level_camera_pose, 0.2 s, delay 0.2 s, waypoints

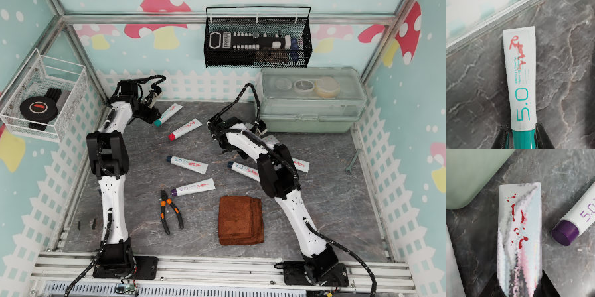R 122 919 624, 59 73 35, 52 -1 -85, 32. L -290 909 789, 34 81 48, 82 0 -57, 18. Camera 970, 0 83 56, 100 0 0
R531730406559573535552499415032 L427727447534581548582500443018

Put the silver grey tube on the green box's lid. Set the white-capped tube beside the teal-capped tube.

R531730406559572536553499415020 L427728447535581548582499442022
